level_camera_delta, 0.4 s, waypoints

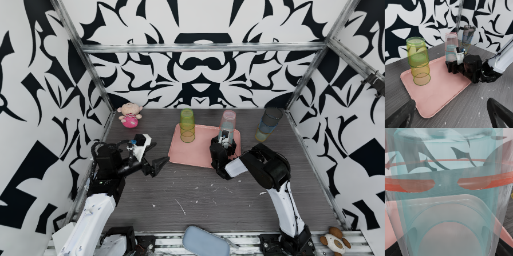R 184 769 537, 34 20 92, 94 -7 -33, 78. L -124 570 339, 76 23 61, 64 -11 -76, 90. Camera 802, 0 78 62, 100 0 0

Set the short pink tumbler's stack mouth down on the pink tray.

R501503503506503503459 L488489508511492501501
